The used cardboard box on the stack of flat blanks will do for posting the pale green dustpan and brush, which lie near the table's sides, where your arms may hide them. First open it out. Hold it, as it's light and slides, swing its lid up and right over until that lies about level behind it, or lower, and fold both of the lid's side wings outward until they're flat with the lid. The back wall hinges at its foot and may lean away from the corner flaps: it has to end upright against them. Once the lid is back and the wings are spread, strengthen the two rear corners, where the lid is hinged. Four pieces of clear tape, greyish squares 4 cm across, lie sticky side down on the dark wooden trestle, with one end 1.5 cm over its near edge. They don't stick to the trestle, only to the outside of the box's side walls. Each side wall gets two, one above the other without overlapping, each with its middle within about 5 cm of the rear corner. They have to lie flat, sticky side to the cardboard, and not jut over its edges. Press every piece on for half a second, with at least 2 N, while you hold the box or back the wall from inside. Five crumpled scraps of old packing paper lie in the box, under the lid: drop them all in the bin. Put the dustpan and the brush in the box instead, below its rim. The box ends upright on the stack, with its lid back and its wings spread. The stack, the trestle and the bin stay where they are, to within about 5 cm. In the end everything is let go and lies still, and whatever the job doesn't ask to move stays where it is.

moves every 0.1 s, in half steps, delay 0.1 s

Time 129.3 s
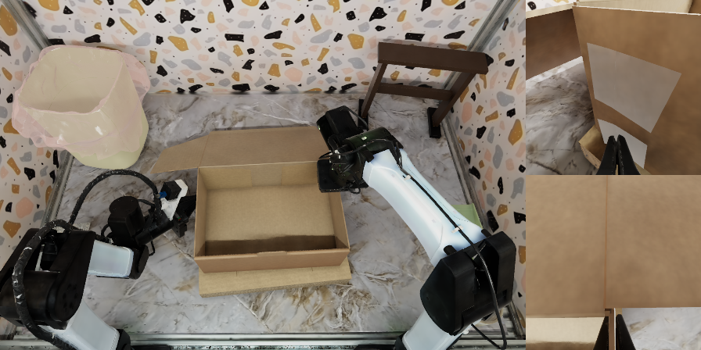C561 R542681344500597525600500503004 L461696343572523566567503426000

R480502502 L520500481498508496500
R478504505 L518500482498510496500
R478504505 L516500482498510496500
R480506504 L516500484498510498500
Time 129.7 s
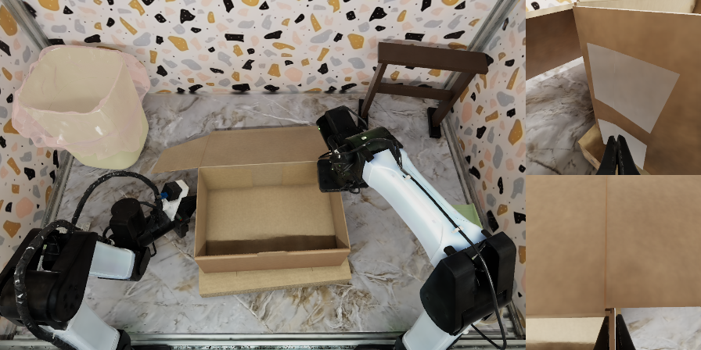C561 R542681344501597525600498503004 L461696343571523567568503427000

R480506504 L518500484500512498500
R480506504 L518500484500512498500
R480506504 L518500484500512498500
R480506504 L516500484500512498500
R480508504 L516500484500512498500
R480506504 L518500484498512498500
R480508504 L518500484498512498500
R480506504 L518500484498512498500
R480506504 L516500484500512498500
R480508504 L516500484498512498500
R493508507500494504497 L505502477498514498500
R505506507500494504497 L495502472498518498500
R513506508500496504497 L480508466494520499500
R523508507 L463512464492520497500
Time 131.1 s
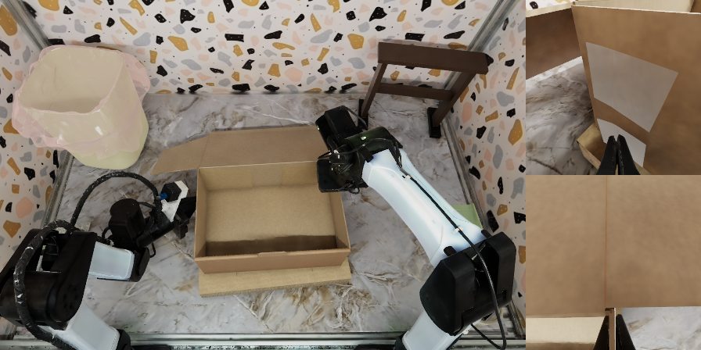C561 R542681344500597525600498504004 L461696341572522565567502425000

R525508507500500504540 L440510451484510498500
R521508504500500502540 L417506444476498499500
R524504501500502500529 L411496446461478507500
R528504497498502496505 L418498452445464515500
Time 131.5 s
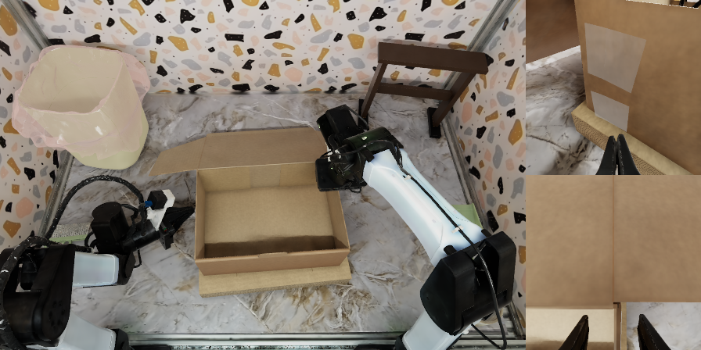C561 R540681345496596526600503506043 L454695334577525559562495422000

R536492480491502493500 L432490458428450525500
R542478465485502490500 L434486468414434537500
R536440463487500492500 L435458478413424545500
R526402469493498493500 L434444474413420547500
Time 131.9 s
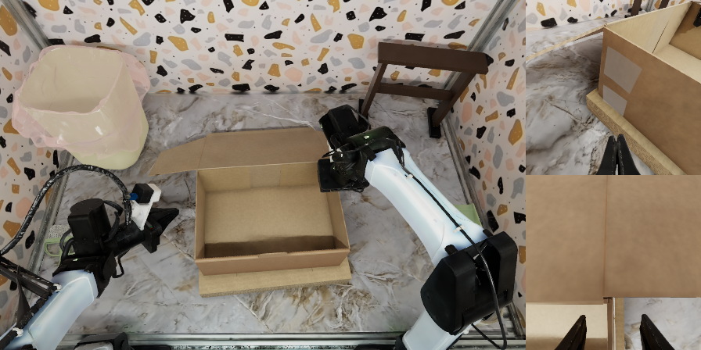C561 R542680344497597523600502506046 L449683329563544563575487435000

R517386488508490501500 L434442474413416547500
R514396496517482508500 L435442476415412548500
R523430493530468515500 L459448493421416548540
R532448494543458521500 L475454507427418547540
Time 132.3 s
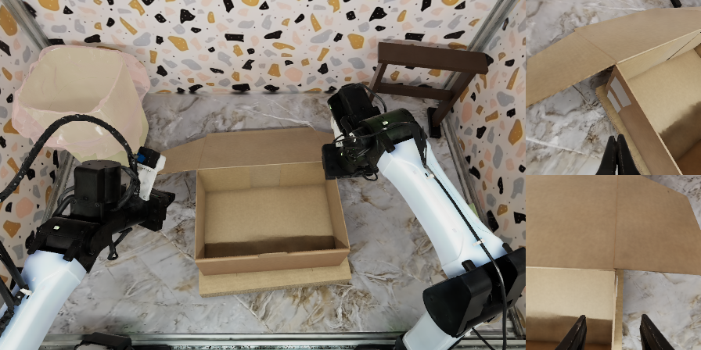C561 R541664344491595531599506512046 L451665330537573557591485461007

R545466491560448527500 L488484518435426544535
R546472494572440532500 L492504521443432541512
R528490513580436533460 L486524518454442536506
R508498531584434532460 L484530516461452531500
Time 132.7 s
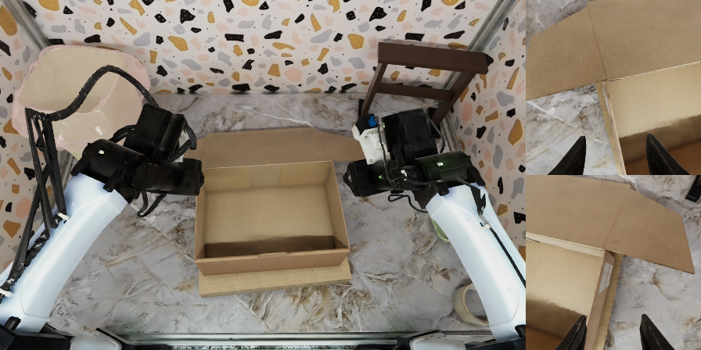C561 R551663338471583547593515533036 L462660336513592538599491488050

R487514542586432532475 L474522515475466525500
R479522543586432532500 L472510519487476522500
R480526539586434532500 L461502513494482519500
R484524534586438530500 L457496509498484516500
